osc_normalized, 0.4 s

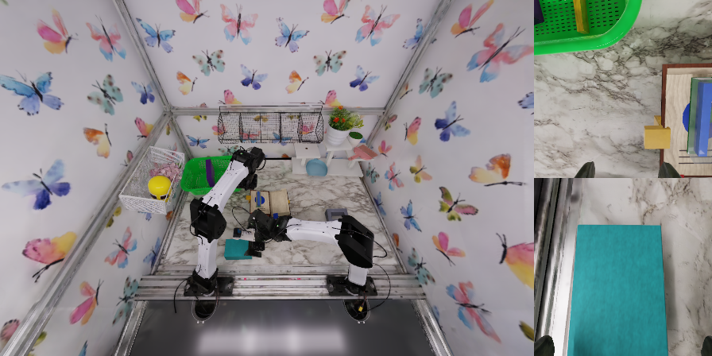R 156 145 96, -1 63 -78, 100 3 0, 94. L 385 167 211, 25 21 -95, 3 -98 -21, 43. Camera -124 59 888, 64 0 -77, 0 -100 0

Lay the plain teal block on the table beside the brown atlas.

[-0.006, 0.072, -0.109, -0.013, -0.003, -0.008, -1.00, 0.000, 0.000, 0.000, 0.000, 0.000, 0.000, 0.09]
